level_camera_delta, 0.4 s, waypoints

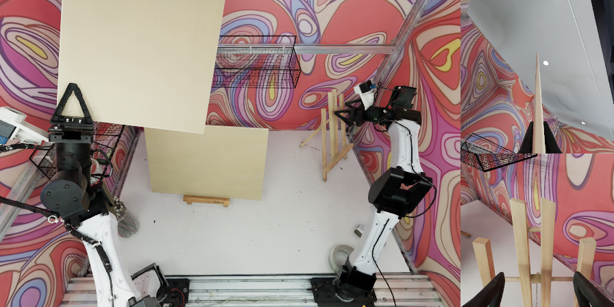R 429 571 689, -64 34 69, 74 1 68, 73. L -294 252 359, 13 -77 63, 50 -49 -71, 8. Camera 879, -1 77 64, 100 1 0

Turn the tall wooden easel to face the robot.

R469506530502498499491 L500500500500500500492
